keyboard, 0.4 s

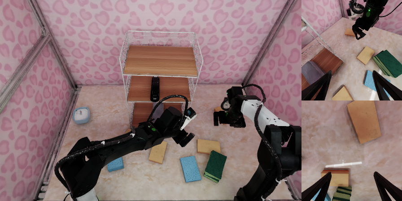R 375 789 488, 3 98 18, 99 -1 -10, 93. L 151 700 414, 66 61 44, 54 2 -84, 94. Camera 885, -1 77 64, 100 1 0

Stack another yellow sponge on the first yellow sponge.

R> d10 f7 w27 q3 L> d18 f22 s6 k2 e8 j5
